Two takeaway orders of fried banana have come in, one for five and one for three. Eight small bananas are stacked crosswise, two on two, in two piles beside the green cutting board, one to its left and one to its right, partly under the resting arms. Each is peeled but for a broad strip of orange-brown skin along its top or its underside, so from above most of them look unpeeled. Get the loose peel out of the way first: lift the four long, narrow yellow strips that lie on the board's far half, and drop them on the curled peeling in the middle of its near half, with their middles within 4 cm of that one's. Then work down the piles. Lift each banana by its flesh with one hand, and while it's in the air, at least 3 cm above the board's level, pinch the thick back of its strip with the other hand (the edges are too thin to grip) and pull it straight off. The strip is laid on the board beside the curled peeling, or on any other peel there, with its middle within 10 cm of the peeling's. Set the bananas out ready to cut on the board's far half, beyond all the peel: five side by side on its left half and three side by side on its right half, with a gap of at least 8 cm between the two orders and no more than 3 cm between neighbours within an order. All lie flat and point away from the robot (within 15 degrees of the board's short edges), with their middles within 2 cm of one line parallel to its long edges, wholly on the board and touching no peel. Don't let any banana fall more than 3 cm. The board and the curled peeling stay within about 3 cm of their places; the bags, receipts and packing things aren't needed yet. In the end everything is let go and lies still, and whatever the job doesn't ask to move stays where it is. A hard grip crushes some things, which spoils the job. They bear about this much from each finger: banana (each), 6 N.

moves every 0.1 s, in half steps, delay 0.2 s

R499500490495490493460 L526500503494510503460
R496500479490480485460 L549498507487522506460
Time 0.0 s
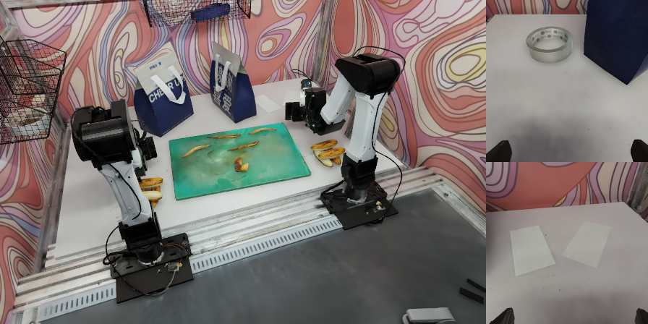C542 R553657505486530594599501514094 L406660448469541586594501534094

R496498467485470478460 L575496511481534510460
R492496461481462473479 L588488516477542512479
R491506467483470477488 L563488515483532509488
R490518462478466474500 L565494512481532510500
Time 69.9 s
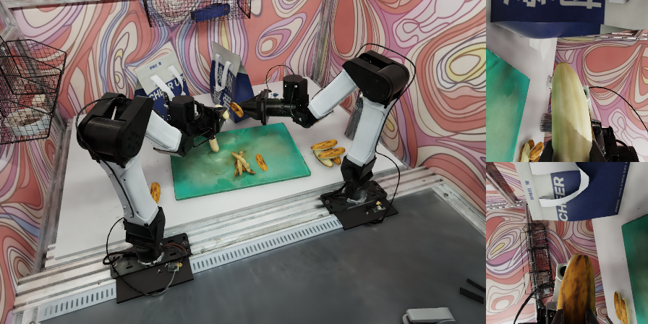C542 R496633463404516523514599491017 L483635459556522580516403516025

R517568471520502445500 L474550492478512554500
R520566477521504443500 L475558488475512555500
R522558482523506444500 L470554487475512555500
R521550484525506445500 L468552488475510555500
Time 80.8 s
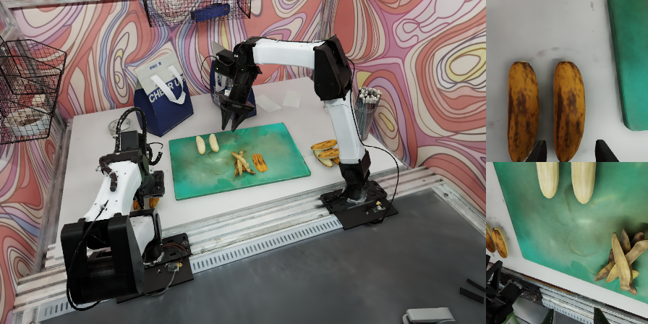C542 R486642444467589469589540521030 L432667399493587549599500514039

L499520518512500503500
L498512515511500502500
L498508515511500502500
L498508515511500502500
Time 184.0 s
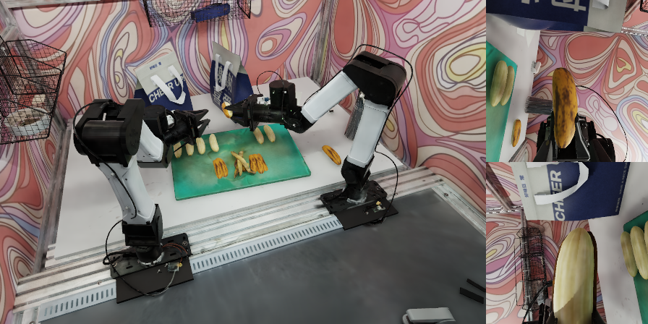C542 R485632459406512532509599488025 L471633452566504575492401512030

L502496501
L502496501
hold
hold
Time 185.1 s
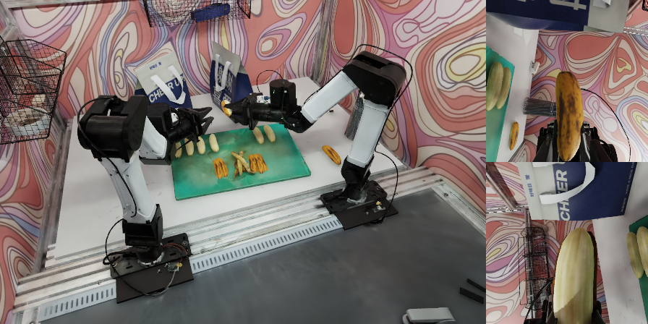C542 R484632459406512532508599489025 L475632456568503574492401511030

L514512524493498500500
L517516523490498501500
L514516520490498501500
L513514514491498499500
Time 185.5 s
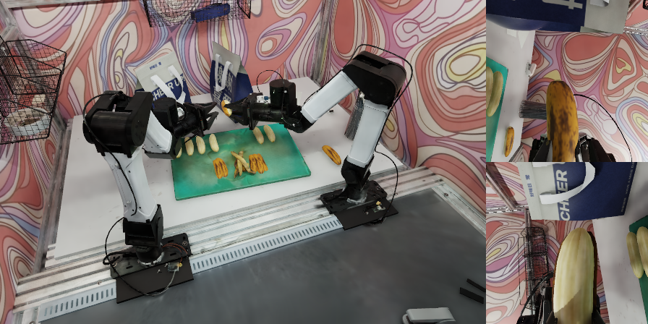C542 R484632459406512532508599488025 L479631461568502574492401511030

L512514511493498500500
L514516508493498500500
L514512508493498500500
L514510508493498500500
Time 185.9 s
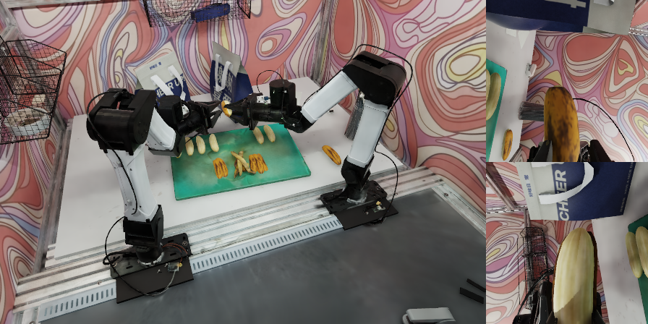C542 R484632459406512532509599488025 L481631462567503574492401512030

L510510506
R500500496 L508510502
R499500495 L507510500
L502510501
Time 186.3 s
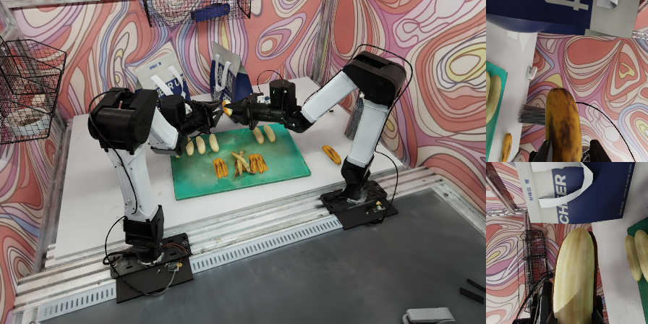C542 R485632459406512533509599488025 L482631463566504575491401513030

L502510501
L503510499
L503510499
L501508498
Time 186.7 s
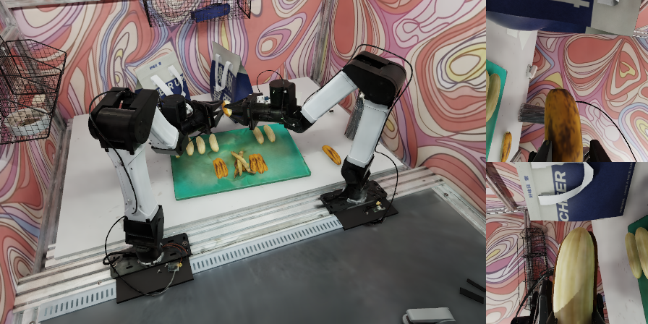C542 R484632459406512532509599488025 L482631463566504575491401513030

L500506500
hold
hold
hold
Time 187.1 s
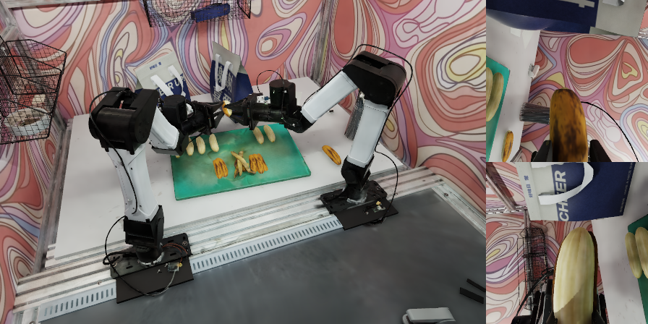C542 R484632459406512532509599488025 L483633463566506574492401515030

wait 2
L498498499502500501491
L500498500502500501491
L500498500502500501494
hold
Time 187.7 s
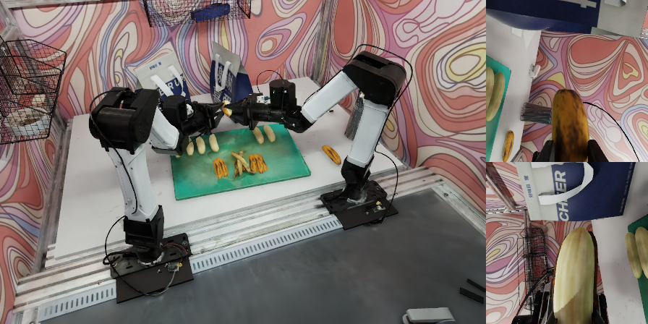C542 R484632459406512532509599488025 L483633463566506574492402515022

hold
hold
L500498500502500501493
L500498500502500501493
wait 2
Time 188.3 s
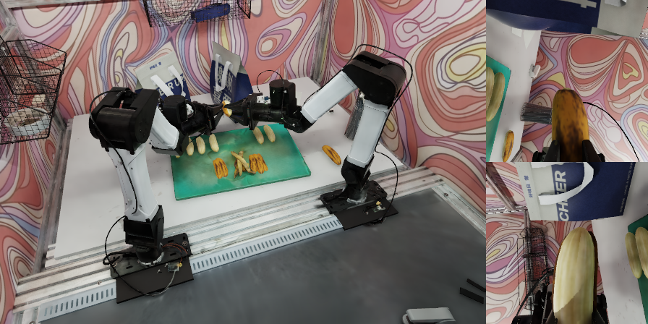C542 R484632459406512532509599488025 L483633463566506574492402515017

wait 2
L494498499
L488498497
L478500494
L468500491
R515510506505500487500 L452508479499502509500
R531520514508498474500 L439516469499500518500
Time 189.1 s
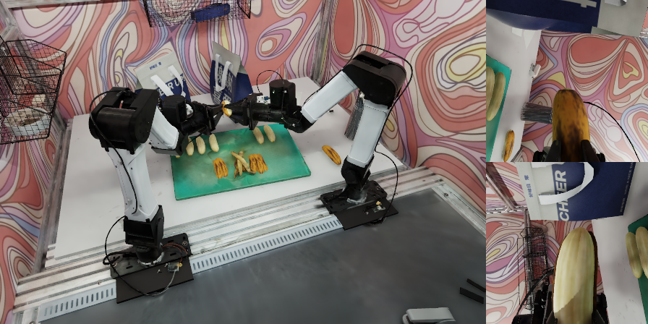C542 R484632459406512532509599488025 L482633463568506573492401515017

R549528519511496460500 L459526458496502530500
R560526523515494453500 L491536451492506542500
R561528522518492448500 L510550450488506549500
R559536518519488444500 L512564451485504554500
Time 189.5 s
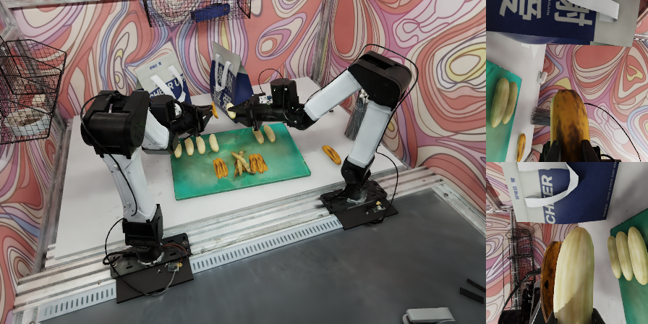C542 R491636462409526533526596493025 L474633460565514575506401513017

R563546515516488440500 L510570455483502557500
R568548514514488439500 L506570457482500559500
R571546513514488439500 L502564460485498558500
R574544512516490440500 L500556463488498560500
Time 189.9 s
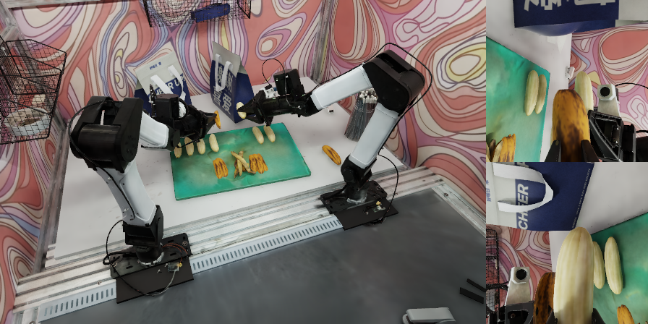C542 R499642466418547532551586502025 L477641453560535572532407518017

R574542515516490440500 L498552464491498560500
R578540517518492441500 L495550465491498560500
R579536520518492441500 L492546465491496560500
R579536523519494439500 L489544466491496560500
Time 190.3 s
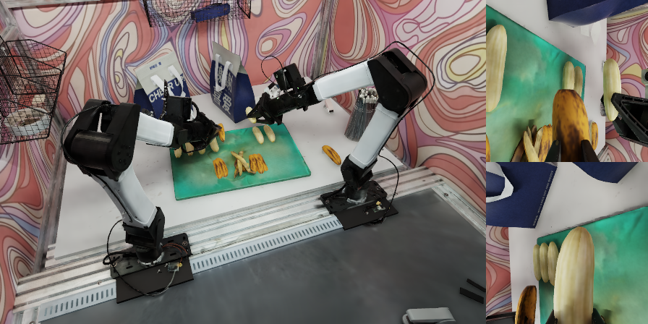C542 R507647468429563532569572511025 L480648449551551569554418520017

R581538524517494438500 L488542465493494561500
R583542525515494437500 L485542466493494561500
R584546526514496436500 L482544467493494561500
R587546525514496436500 L480544470492492562500
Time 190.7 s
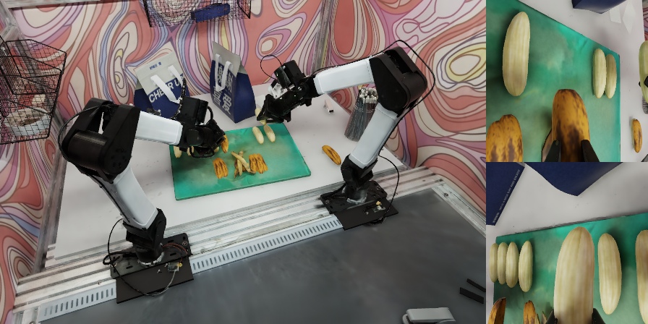C542 R516652471446576537584550520025 L482654443536565566575437521017

R587542525515496437500 L479552472490492561500
R586538527515496437500 L478556471489492563500
R576542525513496445500 L472552472491492560500
R564546521510498455500 L470544476492492553500
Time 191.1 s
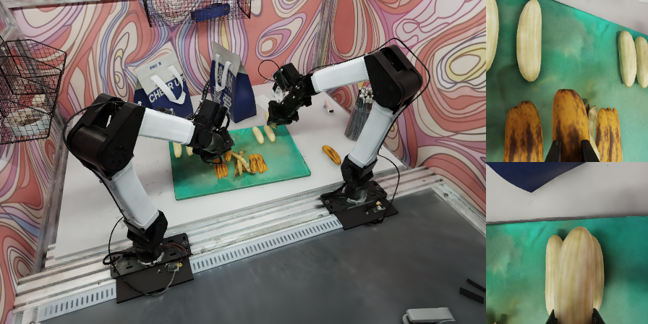C542 R526658474467585541594523526025 L484659439518574564589460521017

R553542517509500464500 L470534480495492545500
R544536512506502473500 L471524486496492535500
R534534506504504481500 L473520487496492530500
R525530505503504488500 L475518488497494529500
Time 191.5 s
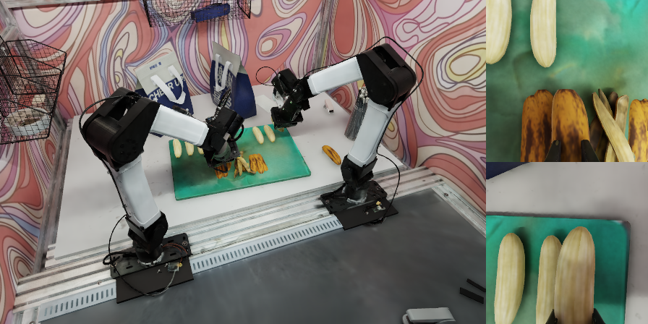C542 R533665477482587545595505530025 L483665437501578562596481522017

R521530503501504491500 L479518488497494526500
R519530499500504493500 L479518488497494526500
R519528499499504495500 L479516488496494523500
R519528499499504495500 L479516488496494523500
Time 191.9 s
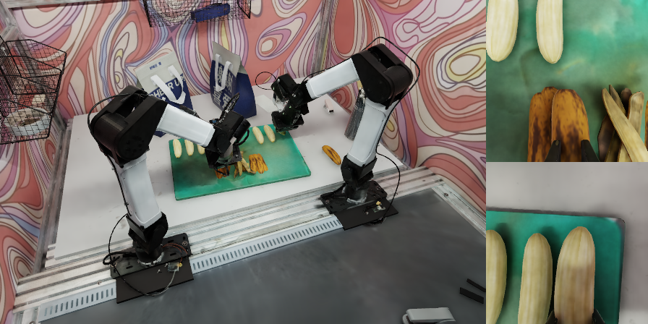C542 R533668477483587546595502530025 L483667436495579562597489522017

R518526501499504495500 L479516488497494521500
R518520501497504494500 L479514488497494517500
R519516499497504494500 L478510490496494514500
R519510499497504494500 L480506491498494511500
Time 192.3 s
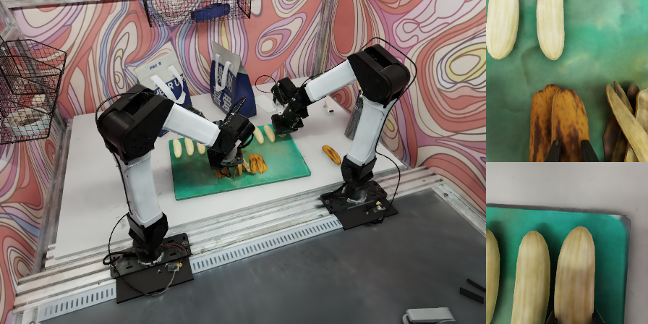C542 R533670477483587546595502530025 L483668435490578561597495522017

R519510499499504495500 L482506492498494511500
R520510498497506494500 L482506492497494510500
R520510498497506494500 L482506492498494508500
R518510497497504494500 L483506493499496506500
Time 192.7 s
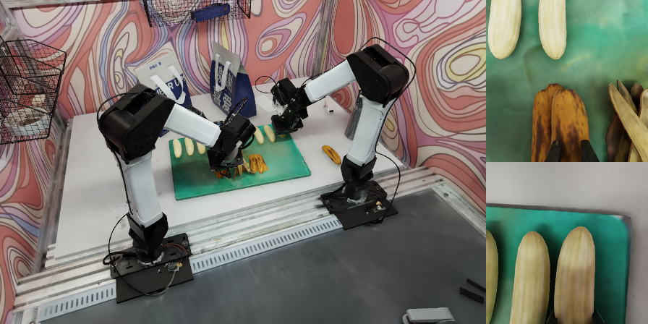C542 R533670478484587547595502530025 L482669435488578561597498523017

R515510495496504495500 L490504494
R511508493 L491504495
R506506494 L494504494
R503504495 L496504495
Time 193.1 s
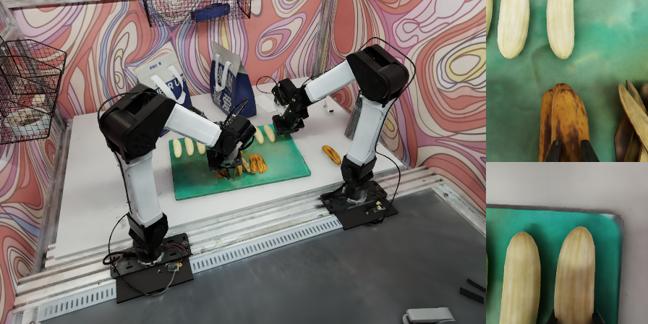C542 R535671478486588546596500529025 L481669435485578561597499524017

L498504496
L498504496
L498504496
L499502497
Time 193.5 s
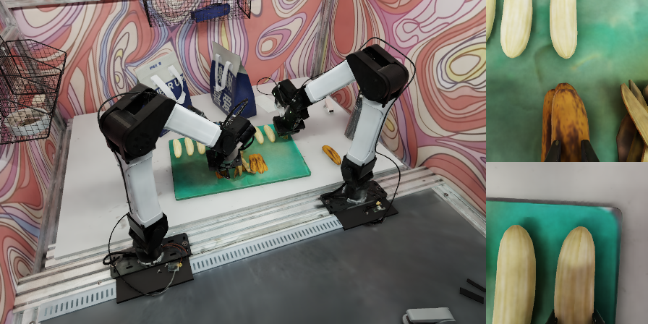C542 R536672477487588546596500529025 L481669435485578561597500525017

hold
hold
hold
R499498502502500501511 L502498501500500500514
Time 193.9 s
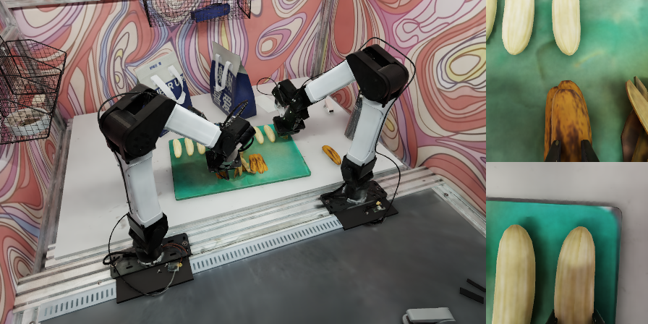C542 R536672477487588546596500528025 L480669434485578560597500525017

R499498502502500501511 L502498501500500500514
R497498501502500501507 L502498501500500500509
hold
hold
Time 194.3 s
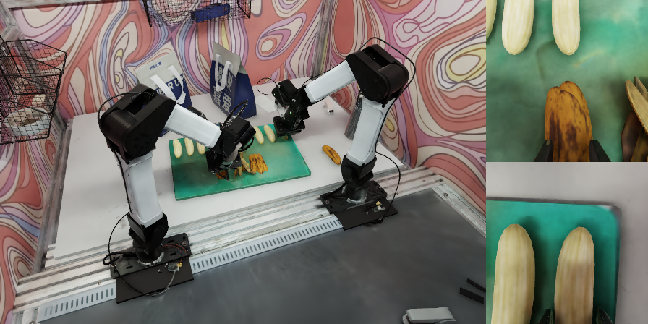C542 R536672477487588545596500528035 L480669434485578560597500524030

hold
R497478501 L502476501
R497458498 L502456501
R496434495 L502442504
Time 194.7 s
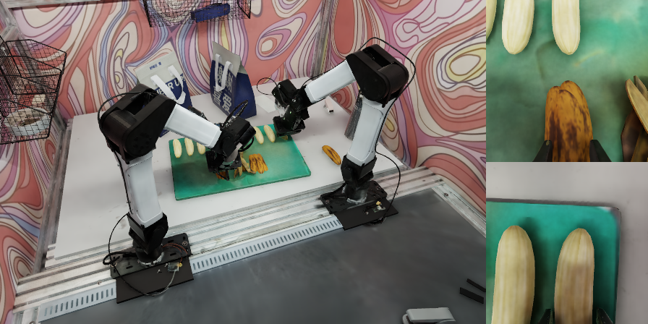C542 R536672477487588546596500528035 L480669434484579560597501524030

R492412498 L502436504
R495404488 L508446507493500489500
R505410475 L515460511482502483500
R534442457495496497505 L525464517469502473500
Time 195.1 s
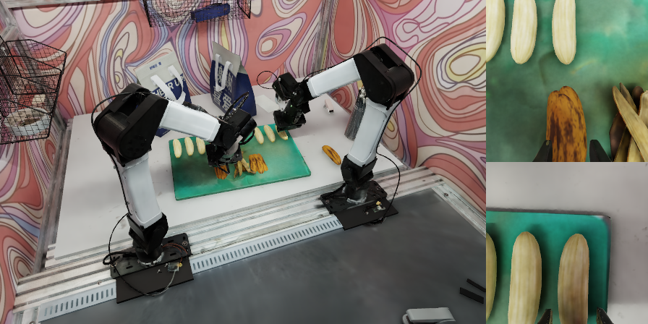C542 R535660477486587548596501527035 L482661435486579559597499524030

R559470446493496496505 L527468520463504467500
R552490454491496495500 L521486508466504476500
R559506449490492494500 L520500498465508477500
R559508449490490494500 L521504491464508479500
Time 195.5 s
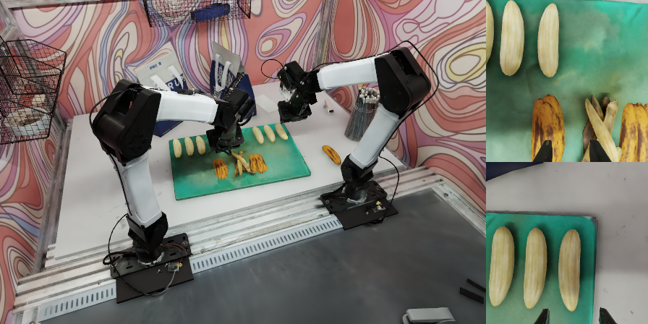C542 R541654472486587548597501526039 L485653440496585552596488526030

R571506441490488497500 L524496502463508476500
R572500440492486498500 L527486509467508474500
R570500439492484498500 L529486505465508473500
R566506437490484497500 L527488502465510473500
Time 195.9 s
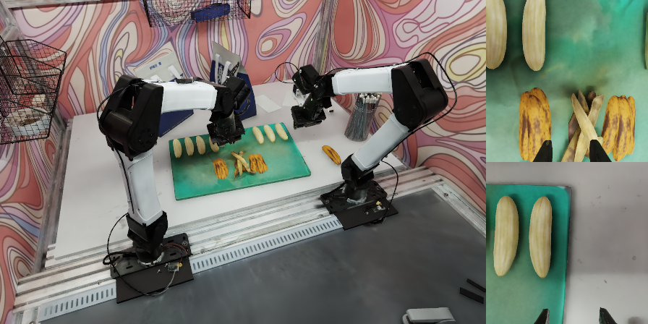C542 R554655465488588546596500526039 L488651442507592538594481528030

R566510434489482496500 L528488500463510472500
R566510434488482497500 L528486500463510472500
R564510433488480497500 L528486500463510472500
R556510435488480497500 L526486499465510473500
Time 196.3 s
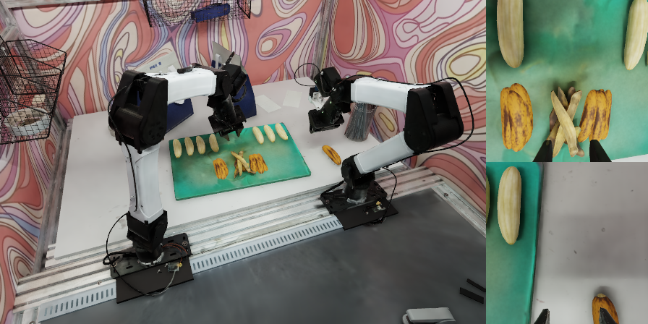C542 R565655458489589545596499527039 L491648445518595526592475529030

R542510439487478499500 L524488495468508475500
R529512445487476499500 L520490493471508479500
R520510454488478500500 L518492492474508481500
R511508458490478501500 L515494495478508483500
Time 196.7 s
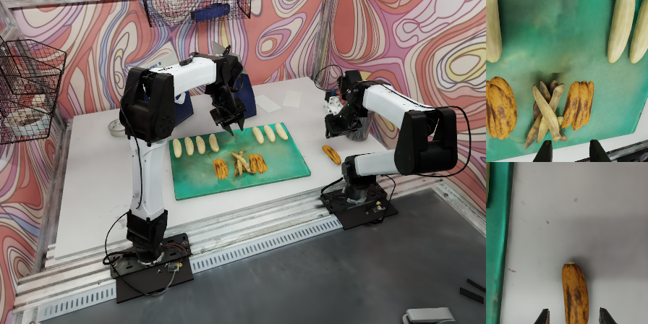C542 R577656451490590542596497528039 L495645447529595513589469532030

R503506467493480505500 L508496493483506486500
R494504474494482506500 L509494496483506486500
R488504481494484506500 L512492500482506483500
R483502486497486505500 L516490505480504482500
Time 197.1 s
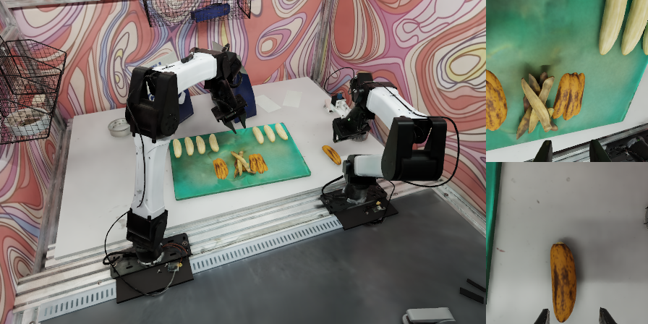C542 R580656448490591541595497531039 L496644447533594507588467533030

R485502487497490505500 L514492504480504482500
R485502489497492505500 L514490499479504481500
R487500490497492505500 L512492495482506483500
R489500491497494505500 L507496495486504488500
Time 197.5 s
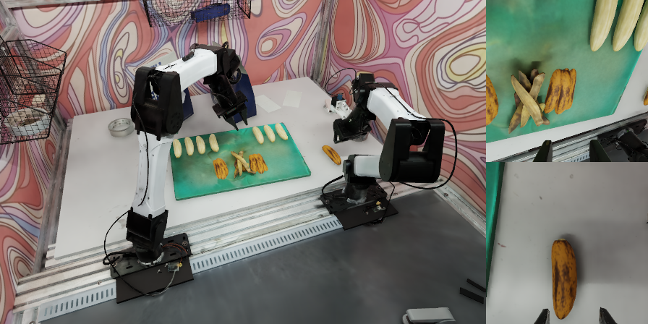C542 R579656448489591540594497533039 L498642449539592501586463535030

R492500493498494503500 L504500493490504490500
R495498497 L503502495492504491500
L504502498493504492500
L503502499495504493500
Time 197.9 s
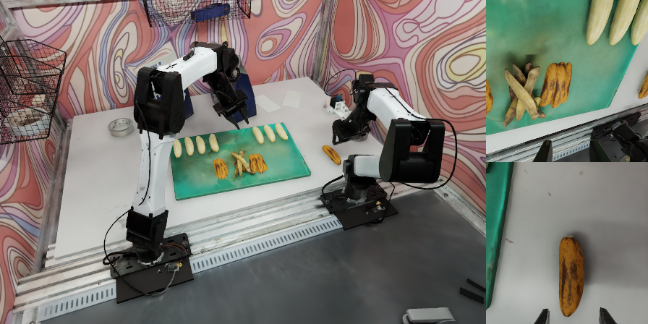C542 R578656446485591538593500536039 L499641448541591498585462536030

L502502501497502494500
hold
hold
hold
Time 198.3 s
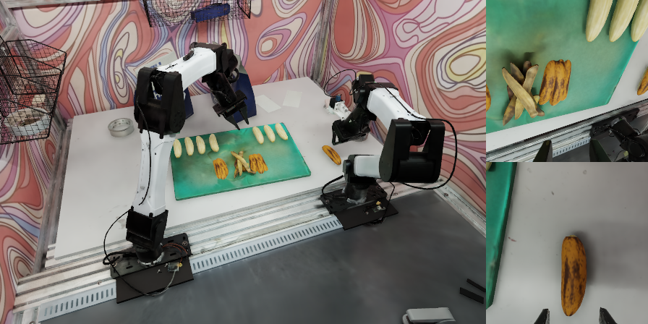C542 R578656446485591538593500537039 L499641448544590496585461536030

hold
hold
hold
hold
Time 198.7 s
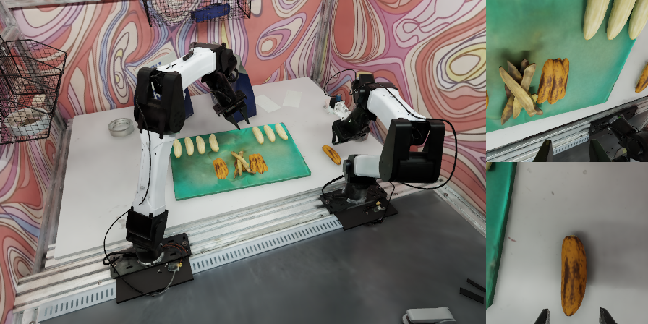C542 R578656446485591538593500537039 L499641448544589495584460536030

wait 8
R501516503510502503500
R501530505519504507500
R501554503525502510500
R499564502524500511500
R493548508518496508500
R492542509512494507500
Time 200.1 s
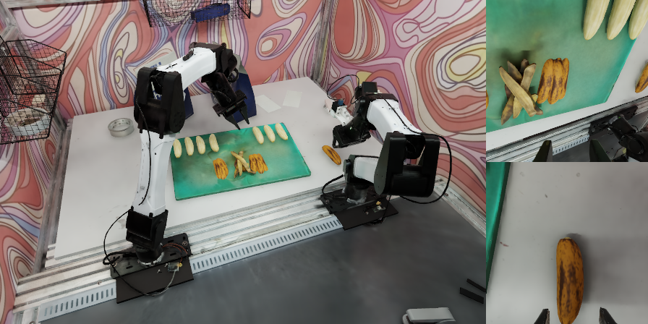C542 R579664446484586548595499532039 L499641448544589495584460536030

R492532509510494503500
R494536506506496501500
R496528502503496502500
R496526502
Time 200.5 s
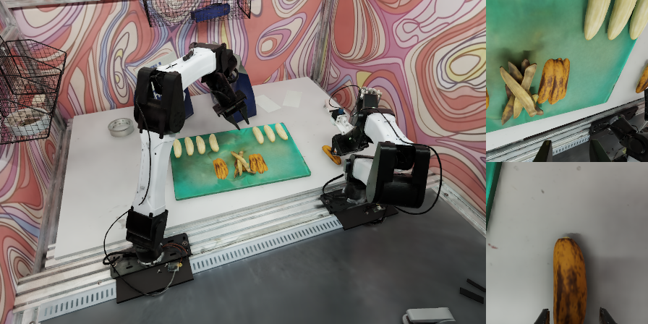C542 R579668446483585550594499534039 L499641448544590495585460536030

R496524502
R495530497
R495530497
R497530498
